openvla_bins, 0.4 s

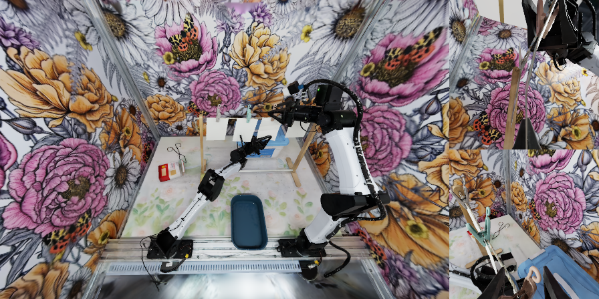R 202 -161 576, -80 -24 55, 54 -69 49, 40. L 224 -61 694, 70 -44 -56, -17 66 -73, 1. Camera 795, 0 -65 -76

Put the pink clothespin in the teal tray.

128 128 129 128 128 128 80 128 128 128 127 128 129 1
